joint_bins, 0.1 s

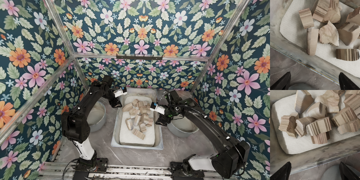R joints 27 79 77 -65 -19 -40, 248 -119 222, 15 45 -88, 94 -33 0, 79. L joints -10 100 96 -67 24 48, 367 168 217, 20 -43 -88, -90 -44 1, 79. Camera -118 34 865, 69 2 -72, 4 -100 1

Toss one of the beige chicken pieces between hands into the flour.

128 128 128 128 128 128 221 127 131 133 125 128 129 221
